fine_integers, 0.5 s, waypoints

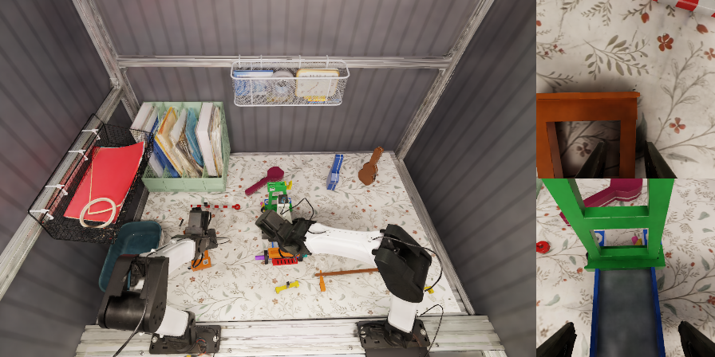R 329 10 97, 70 2 -71, 3 -100 -1, 89. L 315 292 17, 49 10 -86, 20 -98 0, 31. Camera -107 67 894, 63 -1 -78, -2 -100 0
32867,979,9683,-28899,-319,-11866,8860,31517,29213,1678,-29708,-3036,-7997,3115

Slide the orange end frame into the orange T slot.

32866,979,9683,-28891,-313,-11874,8860,31992,29055,1611,-29812,-2774,-8223,3156
